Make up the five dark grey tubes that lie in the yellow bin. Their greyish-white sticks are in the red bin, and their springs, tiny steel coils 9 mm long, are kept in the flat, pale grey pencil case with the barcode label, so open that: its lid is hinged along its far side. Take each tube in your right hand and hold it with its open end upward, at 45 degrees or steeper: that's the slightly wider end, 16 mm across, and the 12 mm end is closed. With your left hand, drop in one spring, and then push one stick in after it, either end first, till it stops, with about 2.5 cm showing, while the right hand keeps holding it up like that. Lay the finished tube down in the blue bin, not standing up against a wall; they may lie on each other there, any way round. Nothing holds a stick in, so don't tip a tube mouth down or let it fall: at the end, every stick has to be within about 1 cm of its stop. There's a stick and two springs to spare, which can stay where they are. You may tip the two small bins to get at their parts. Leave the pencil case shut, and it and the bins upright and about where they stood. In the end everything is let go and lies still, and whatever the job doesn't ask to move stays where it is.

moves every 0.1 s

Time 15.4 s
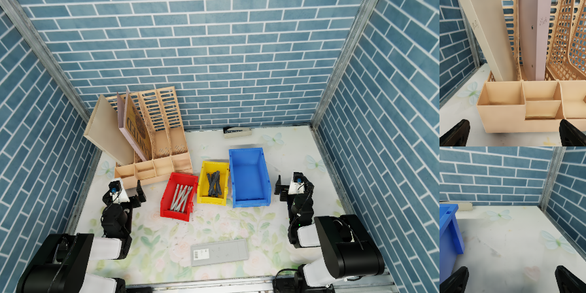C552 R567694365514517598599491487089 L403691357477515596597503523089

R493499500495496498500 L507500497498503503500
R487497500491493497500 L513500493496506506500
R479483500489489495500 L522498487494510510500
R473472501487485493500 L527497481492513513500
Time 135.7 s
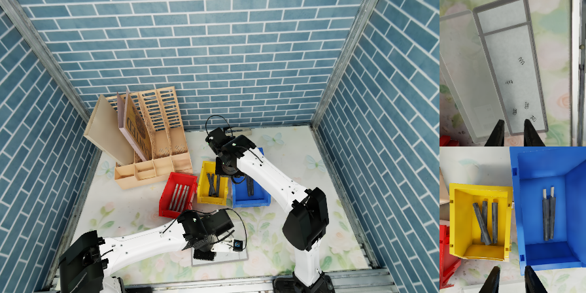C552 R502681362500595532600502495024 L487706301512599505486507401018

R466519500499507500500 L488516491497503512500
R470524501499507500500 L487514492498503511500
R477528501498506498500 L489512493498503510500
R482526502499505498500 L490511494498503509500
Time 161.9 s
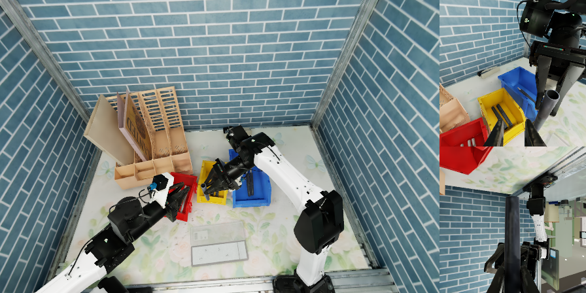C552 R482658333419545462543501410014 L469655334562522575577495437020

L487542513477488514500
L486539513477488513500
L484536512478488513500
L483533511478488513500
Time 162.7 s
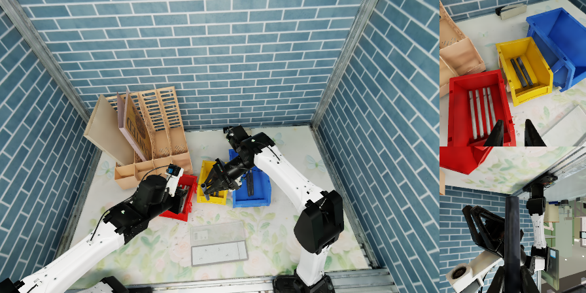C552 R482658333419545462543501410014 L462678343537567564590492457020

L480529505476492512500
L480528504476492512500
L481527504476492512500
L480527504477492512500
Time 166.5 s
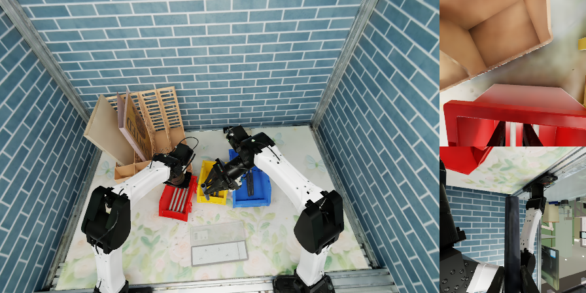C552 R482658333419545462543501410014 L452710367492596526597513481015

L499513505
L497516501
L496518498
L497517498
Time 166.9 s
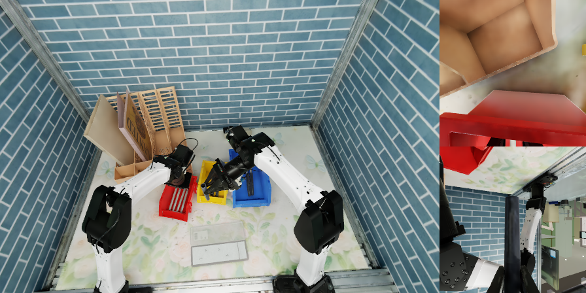C552 R482658333419545462543501410014 L451712368492596528597513481015

L497516498499501502500
L497515498
L496516496
L497514496
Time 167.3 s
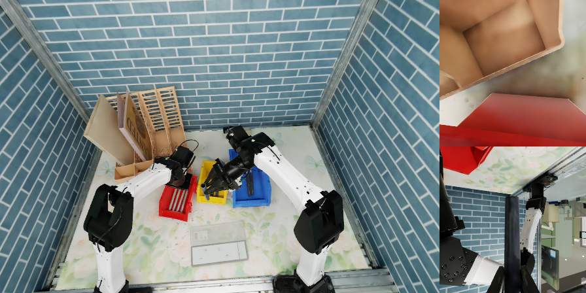C552 R482658333419545462543501410014 L451715368492596528597514482015

L497511496
L498508498
L498507497
L497508497
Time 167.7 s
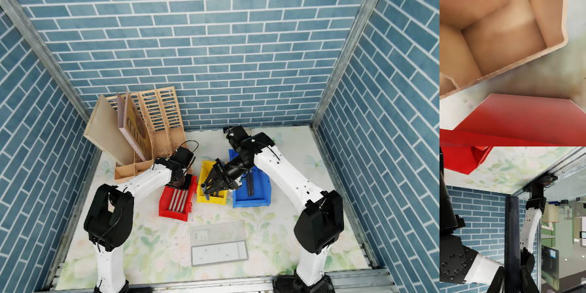C552 R482658333419545462543501410014 L451715368492596528597514482015

L497508497
L498506497
L499504499
hold
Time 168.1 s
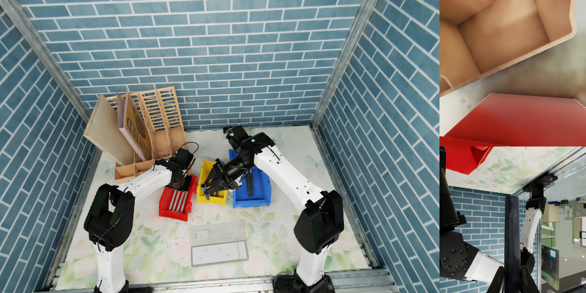C552 R482658333419545462543501410014 L450717367491596527597515481015

hold
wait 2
L499503500
L499506500
L499506500
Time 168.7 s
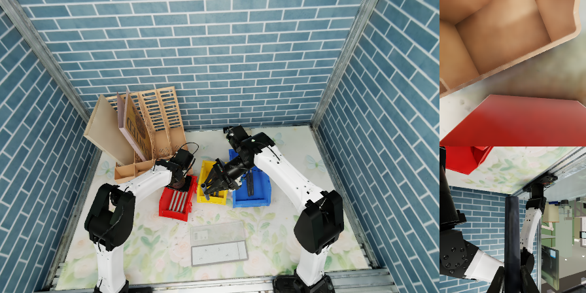C552 R482658333419545462543501410014 L450718367491596527597515480015

L499507500
L499507500499500499500
L499506500
L500503501
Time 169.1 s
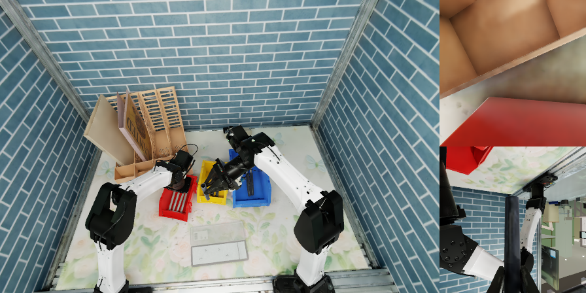C552 R482658333419545462543501410014 L449720367490596526597515481015

hold
hold
hold
L502501500500500499491
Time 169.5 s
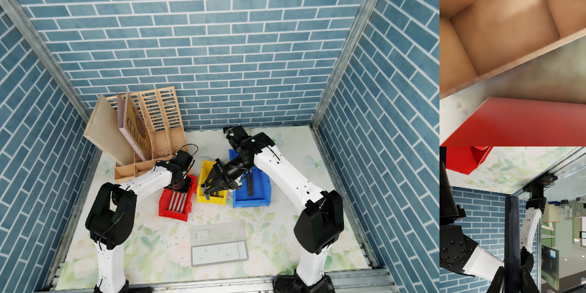C552 R482658333419545462543501410014 L449720367490596526597515481015

L502500500500500499491
hold
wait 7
L503485499501500500500
L507471499503500499500
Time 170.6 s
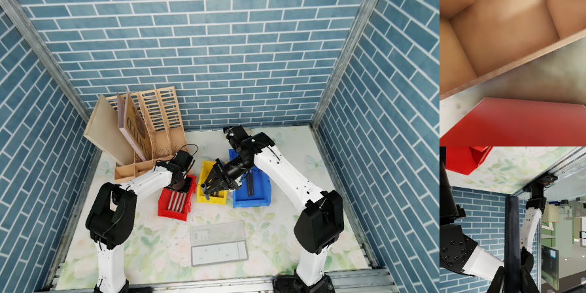C552 R482658333419545462543501410014 L450720367491596526597515480008

L510456497504501497500
L512441497506501495500
L515428495512505491500
L516424492516507488500
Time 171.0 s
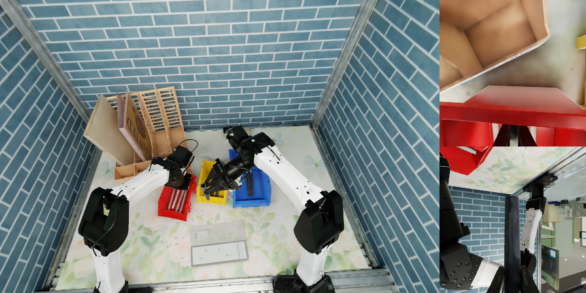C552 R482658333419545462543501410014 L452708366496595531597511479008

L515424488519509487500
L515430487521510486500
L517436488522510486500
L518438489523510485500
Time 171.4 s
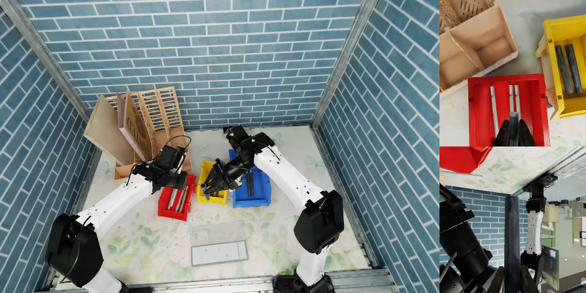C552 R482658333419545462543501410014 L455691361509589545596504474008

L519438490524510484500
L519437490525510484500
L519436489526510484500
L520436489526510483500
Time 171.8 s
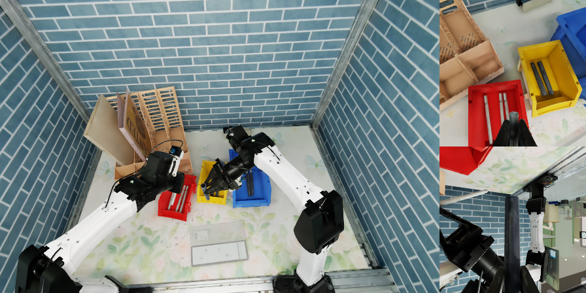C552 R482658333419545462543501410014 L459675356526573563593497464008

L519436488527511483500
L518436487527510483500
L518435485527510483500
L518433484528510482500
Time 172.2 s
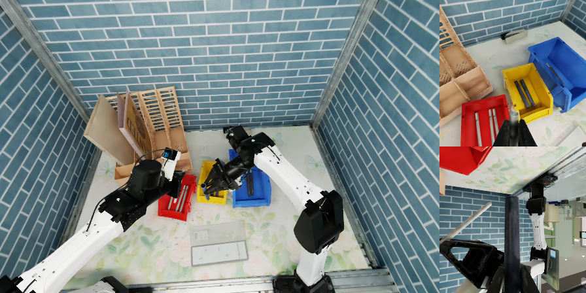C552 R482658333419545462543501410014 L463661351541554573589493455008

L516432483528510482500
L515432482528510482500
L514431480528510482500
L513431478528510482500
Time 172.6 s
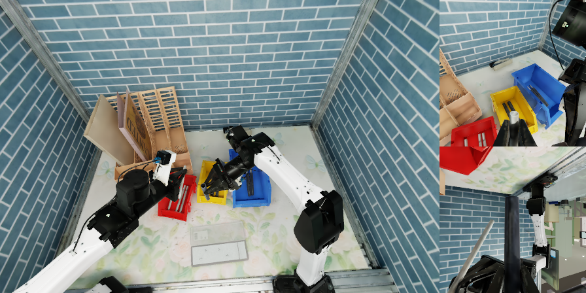C552 R482658333419545462543501410014 L467649346553534578584492447008

L511431476528510481500
L510431475529510481500
L508431474529510481500
L507431472529510481500
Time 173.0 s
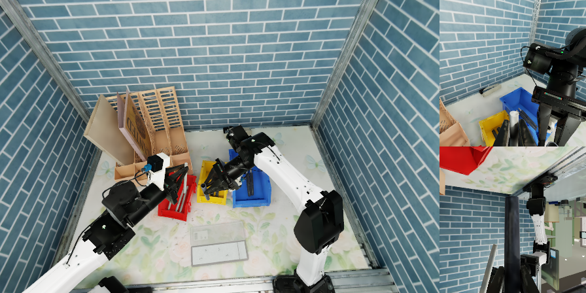C552 R482658333419545462543501410014 L471635340564506577577494436008

L505431470529509481500
L503432468529509481500
L506443473526507483500
L510454479522505485500
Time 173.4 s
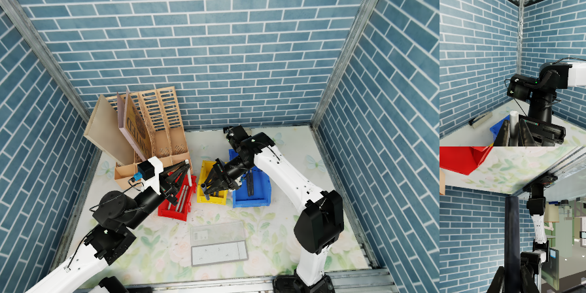C552 R482658333419545462543501410014 L474623335569484571571498430008

L514469482517504489500
L513480486512502492500
L509485487509500493500
L502484490508498493500
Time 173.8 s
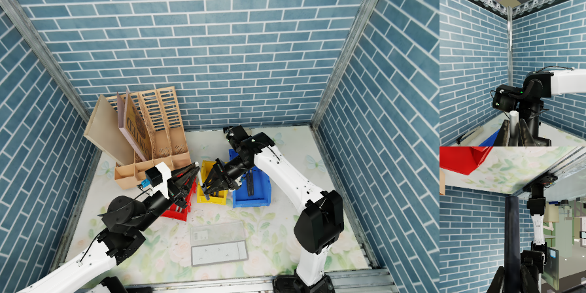C552 R482658333419545462543501410014 L482620331572473564566501425008

L498487494506497494500
L496490497505497495500
L496493497504497496500
L498495496504498496500
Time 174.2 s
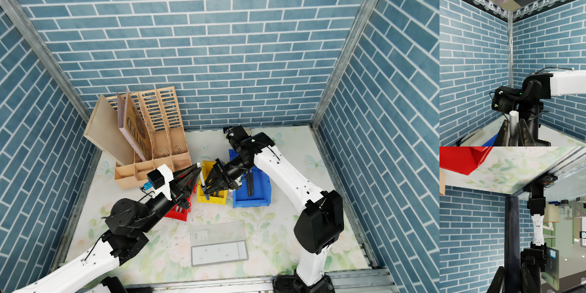C552 R482658333419545462543501410014 L482621331571471564567501426008

L497494496504498497500
L497494496504498497500
L496493496503499497500
L495492495503499496500
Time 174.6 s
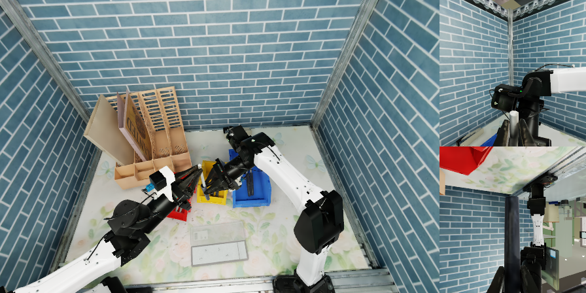C552 R482658333419545462543501410014 L483623331571471564568502426008

L496492496503499497500
L496492496503499497500
L496492496503499497500
L496492496503499497500
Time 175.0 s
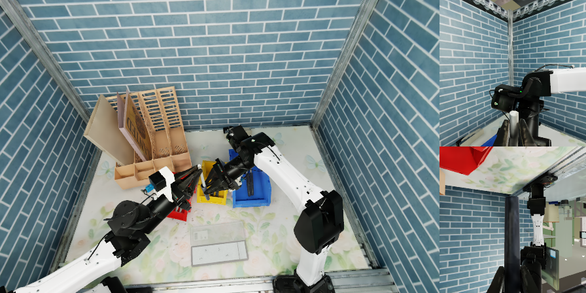C552 R482658333419545462543501410014 L483623331571471564568502426008

L496492496502499497500
L497492496502499497500
L497492497502499498500
L496493498
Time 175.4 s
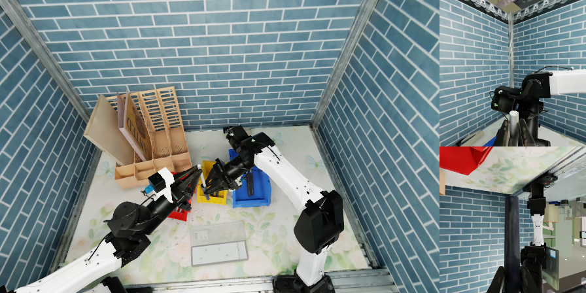C552 R482658333419545462543501410014 L482622330570469565568502427008

L497494498
L498496498
L499498499
hold
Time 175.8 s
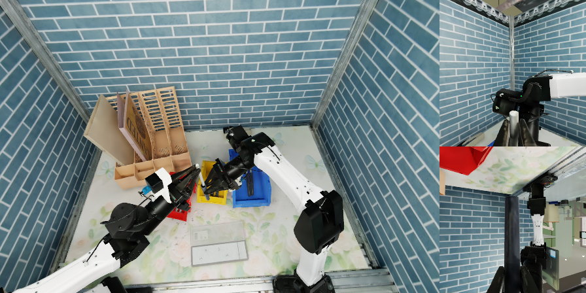C552 R482658333419545462543501410014 L481620330569467565569502427008

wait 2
L497496495501501499500
L493492490502501497500
L495495492501501498500
L499501497
L503508504499500501500
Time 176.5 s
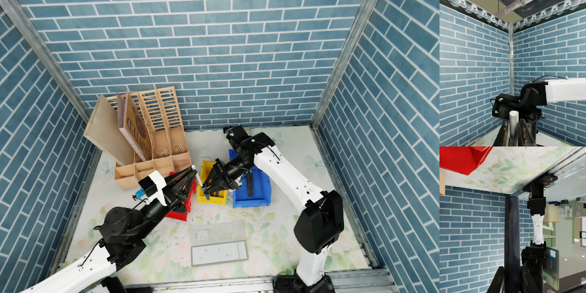C552 R482658333419545462543501410014 L480618327569464563568502427008

L505512506498500503500
L506514507497500503500
L506513507497500503500
L505511506498500502500
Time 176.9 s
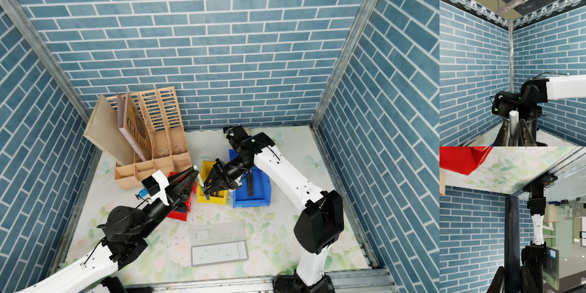C552 R482658333419545462543501410014 L481620328569466564568502427008

L504509505
L503507503
L502505503
L502505503
L501506503
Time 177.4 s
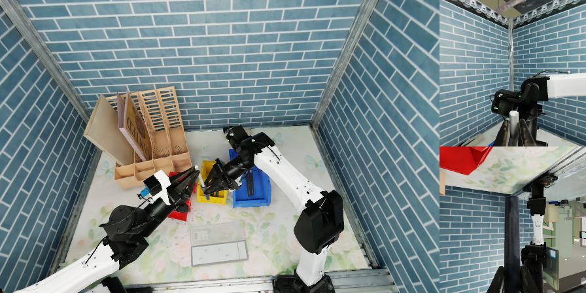C552 R482658333419545462543501410014 L481620329569466564568502427008

L502505502
L501504502
hold
hold
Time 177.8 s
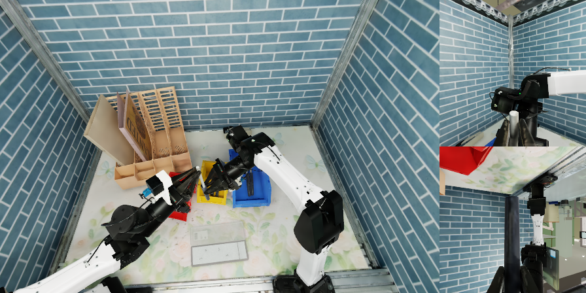C552 R482658333419545462543501410014 L482622329570467564568502427008

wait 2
L498498499
L496496499500502499500
L497498500500501500500
L498500501500500500500
L500501500
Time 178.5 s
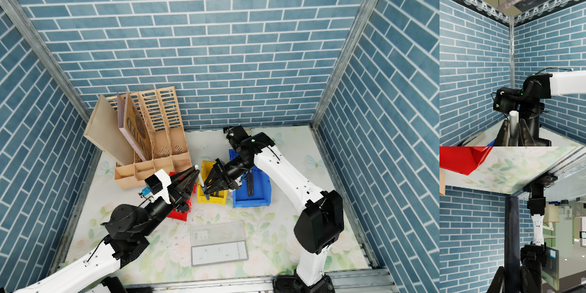C552 R482658333419545462543501410014 L481622330569467564569502427008

L501503500500502500500
L501504501
L501505502
L501505503
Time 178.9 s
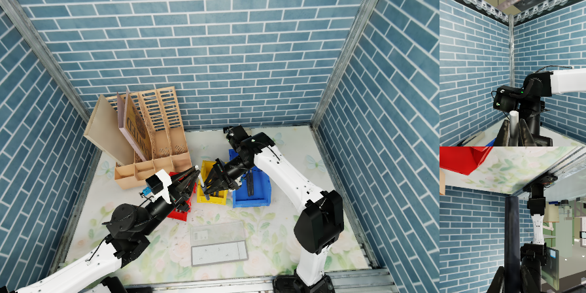C552 R482658333419545462543501410014 L481623331570467564568502427008

L500505503
L500506501
L500506499500500499500
L500507499
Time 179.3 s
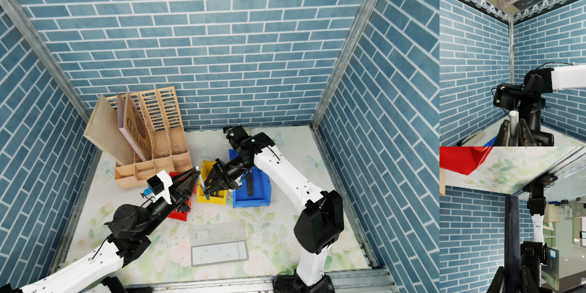C552 R482658333419545462543501410014 L481626331570468564568502427008

L500504499
L500500500
L500498500
hold
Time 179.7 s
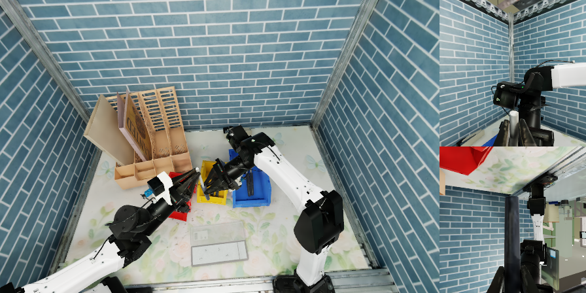C552 R482658333419545462543501410014 L481626331570467564568502427008

hold
hold
L501503500
L502506500499500500500
L503515500
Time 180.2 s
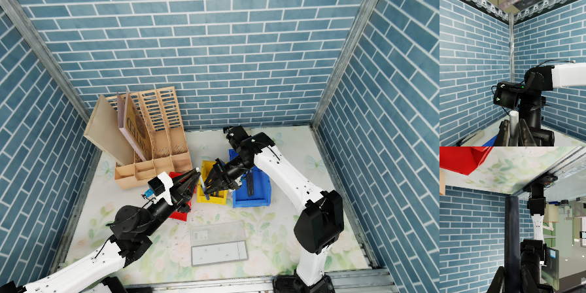C552 R482658333419545462543501410014 L481627331570467564568502427008

L503521501498501502500
L503526501
L502525501
L501526500
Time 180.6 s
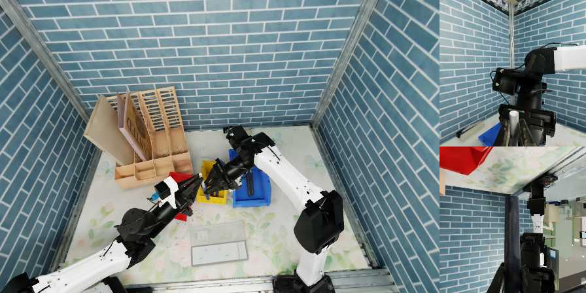C552 R482658333419545462543501410014 L482637332570471565568502427008

L501525500
L500515499
L500511499502500498500
L500511499501500499500
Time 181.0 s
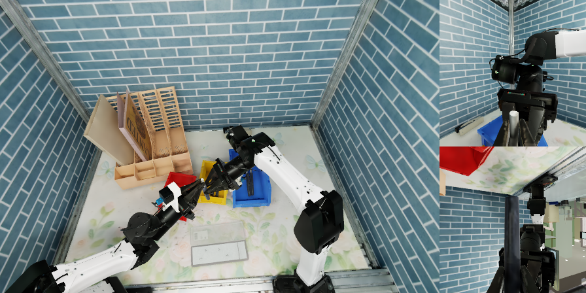C552 R482658333419545462543501410014 L483644332571471565568501427008

L500510500
L500508500
L500507500500500500500
L500506499
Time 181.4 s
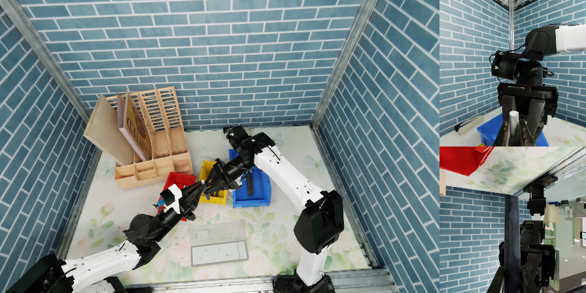C552 R482658333419545462543501410014 L483647333570470565568501427008

L500505500
L500503500
L500504500499500501511
L500504500499500501511
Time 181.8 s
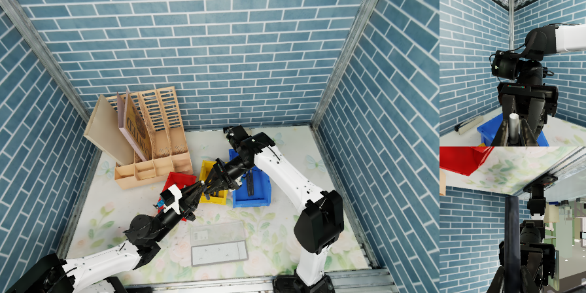C552 R482658333419545462543501410014 L483647332570470565568501427014

L500503500499500501508
L500503500
L500502500
L500502500
L498501499
L496500497
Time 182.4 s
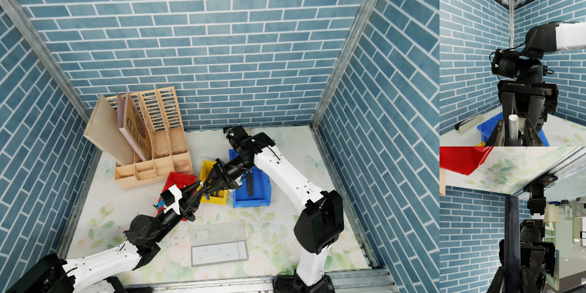C552 R482658333419545462543501410014 L483648332570471565568501427018

L494499495
L493496493
L494496494
L497498496
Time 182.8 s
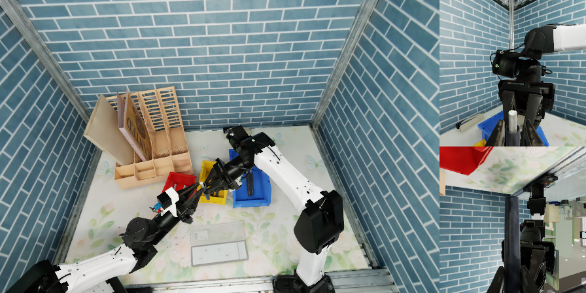C552 R482658333419545462543501410014 L481647331570471565568501427018

hold
hold
hold
hold
